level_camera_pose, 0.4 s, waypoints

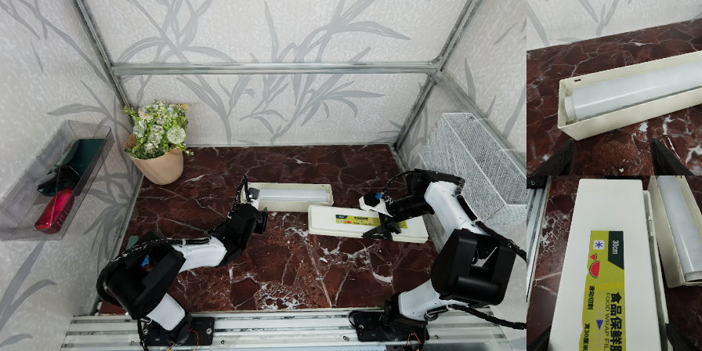R 306 714 402, -71 70 5, 9 1 100, 85. L -25 774 490, 25 44 86, 96 3 -29, 65. Camera 880, 0 77 63, 100 0 0
R576678350429570505509501600085 L494693372525544586596503471065

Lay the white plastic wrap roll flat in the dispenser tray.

R577679350429570505508501600073 L494691373525541588596500472065
